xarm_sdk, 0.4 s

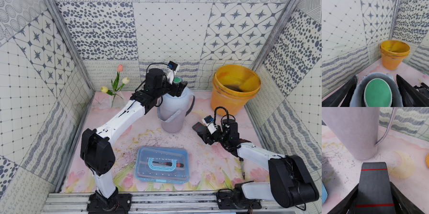R 334 -179 96, 64 51 -57, 62 -78 0, 53. L 457 -25 368, 72 -67 -21, -68 -73 -1, 79. Camera -133 69 885, 63 -1 -77, -1 -100 0
right.set_servo_cartesian([334.0, -179.1, 95.7, 179.7, -55.1, 38.9])
right.set_gripper_position(521)
left.set_servo_cartesian([457.3, -25.0, 368.2, -178.2, -77.6, -44.8])
left.set_gripper_position(771)

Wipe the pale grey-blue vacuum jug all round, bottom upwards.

right.set_servo_cartesian([334.1, -179.1, 95.8, 179.6, -55.2, 39.0])
right.set_gripper_position(402)
left.set_servo_cartesian([435.1, -33.7, 370.7, -178.9, -77.5, -68.6])
left.set_gripper_position(623)
